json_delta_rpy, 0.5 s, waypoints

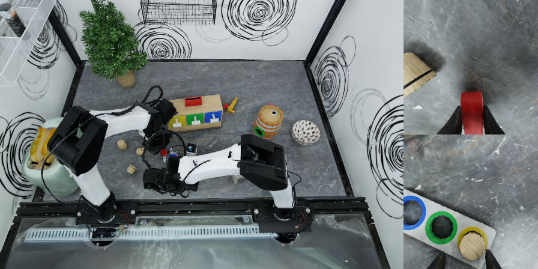R 130 26 42, 49 -11 -87, -27 -96 -2, 46. L 242 139 20, 0 -3 -100, 77 -64 2, 23. Camera -199 -8 881, 51 -2 -86, -2 -100 1

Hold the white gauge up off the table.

{"right": {"position": {"x": 4.1, "y": -7.1, "z": -16.6}, "rotation": {"roll": -1.3, "pitch": 0.5, "yaw": 0.6}, "grip": 0.50}, "left": {"position": {"x": -6.7, "y": 5.8, "z": -10.0}, "rotation": {"roll": 1.3, "pitch": 1.1, "yaw": 0.0}, "grip": 0.43}}
